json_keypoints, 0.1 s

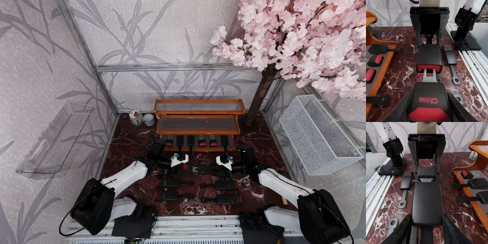R 195 -70 145, 0 94 -35, 100 0 0, 46. L 195 60 147, 1 -90 -43, -100 -2 1, 50. Camera -125 51 905, 63 5 -77, 6 -100 -1
{"right": {"points": [195.3, -182.5, 187.2, 162.4, -69.9, 145.5, 228.0, -70.0, 145.3]}, "left": {"points": [193.7, 168.6, 199.0, 160.3, 59.6, 147.8, 230.5, 61.0, 147.1]}}

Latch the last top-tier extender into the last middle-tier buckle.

{"right": {"points": [195.6, -175.9, 186.3, 186.0, -63.5, 144.1, 206.0, -63.6, 144.1]}, "left": {"points": [195.4, 163.5, 188.8, 184.8, 52.1, 143.4, 213.4, 52.8, 143.9]}}
